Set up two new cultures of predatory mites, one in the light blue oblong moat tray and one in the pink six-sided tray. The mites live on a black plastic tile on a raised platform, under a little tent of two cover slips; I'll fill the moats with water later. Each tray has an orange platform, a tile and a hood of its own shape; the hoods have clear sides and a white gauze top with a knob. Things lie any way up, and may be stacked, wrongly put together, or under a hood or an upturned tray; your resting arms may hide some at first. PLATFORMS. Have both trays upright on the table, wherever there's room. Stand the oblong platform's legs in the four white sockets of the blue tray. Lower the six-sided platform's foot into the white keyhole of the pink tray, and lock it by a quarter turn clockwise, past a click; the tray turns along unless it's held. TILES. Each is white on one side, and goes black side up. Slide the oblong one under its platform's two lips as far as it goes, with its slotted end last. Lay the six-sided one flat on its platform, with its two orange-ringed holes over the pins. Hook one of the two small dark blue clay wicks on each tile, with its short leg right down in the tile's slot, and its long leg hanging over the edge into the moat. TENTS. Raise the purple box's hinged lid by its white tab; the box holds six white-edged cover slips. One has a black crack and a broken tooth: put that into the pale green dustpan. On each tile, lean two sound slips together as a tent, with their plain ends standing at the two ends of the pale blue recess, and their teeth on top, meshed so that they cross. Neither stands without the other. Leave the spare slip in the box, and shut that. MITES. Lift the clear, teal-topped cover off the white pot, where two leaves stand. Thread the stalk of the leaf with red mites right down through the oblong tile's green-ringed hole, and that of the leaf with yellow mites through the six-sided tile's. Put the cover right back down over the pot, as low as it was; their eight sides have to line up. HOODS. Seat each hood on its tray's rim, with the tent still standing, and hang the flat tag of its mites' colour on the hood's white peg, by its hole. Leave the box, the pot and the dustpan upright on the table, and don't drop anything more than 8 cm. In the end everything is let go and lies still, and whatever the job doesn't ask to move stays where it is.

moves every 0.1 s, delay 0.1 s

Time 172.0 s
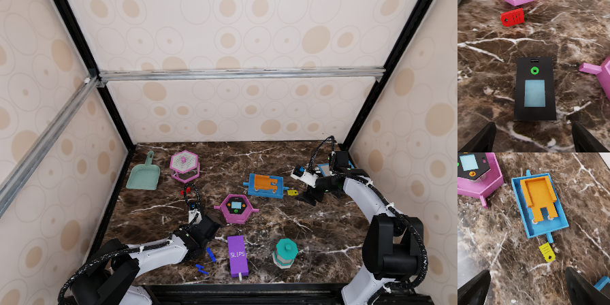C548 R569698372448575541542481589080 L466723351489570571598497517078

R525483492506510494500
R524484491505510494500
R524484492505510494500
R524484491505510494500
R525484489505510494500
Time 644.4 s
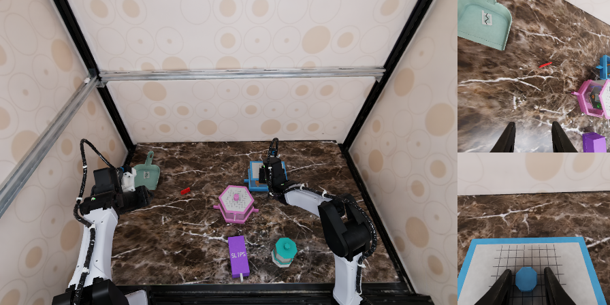C548 R539704408506549587600496496035 L426686360524575562591460513036

R507466475501500502508
R513465477500501503508
R523470483497503506505
R530479484493504508500
R535488484488507512500
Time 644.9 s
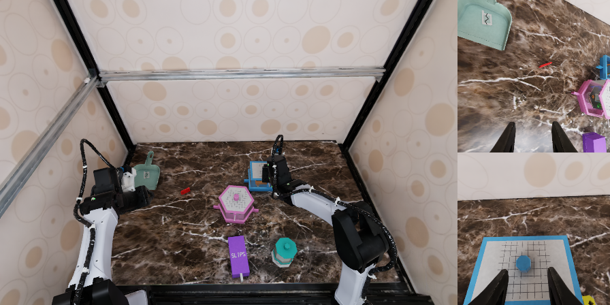C548 R542694402506549587600498495043 L426686360524575562591460513036

R535490483485508516500
R527491484483509518500
R522489484483510520500
R518491483483511520500
R517496481482512520500
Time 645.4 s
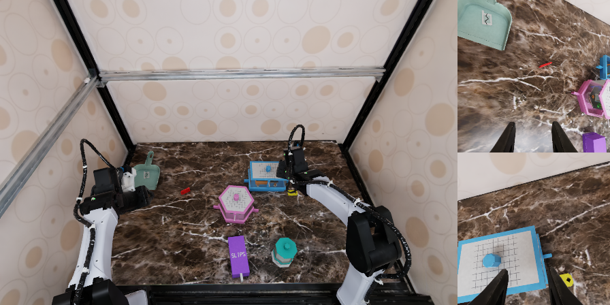C548 R557691401508566575597513478043 L426686360524575562591460513036

R515500481481513520500
R514504482481514519500
R512509483480514519500
R511517483479515518500
R510521482478515518500
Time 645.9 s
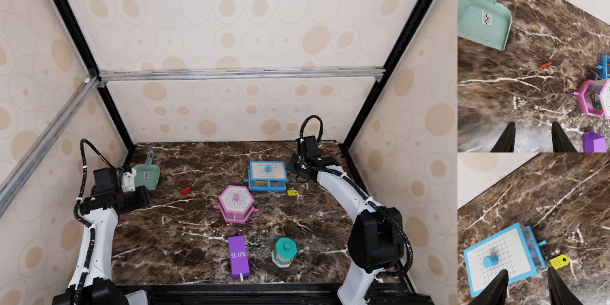C548 R564687399505577563587527460043 L426686360524575562591460513036

R509519482478516517500
R507517483479517517500
R506515484479517516500
R506517483479518516500
R506518482478518516500
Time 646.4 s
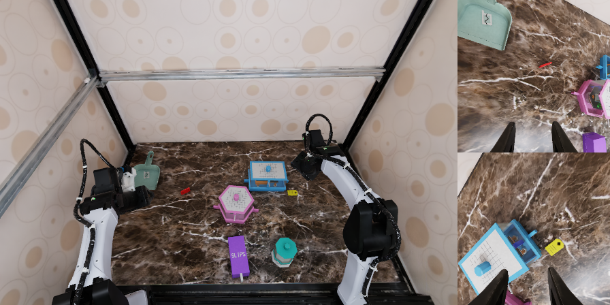C548 R570691399501589546571531437043 L426686360524575562591460513036

R505519481478519515500
R504519481478520515500
R502520481478520515500
R501520481478520514500
R500522481478520514500
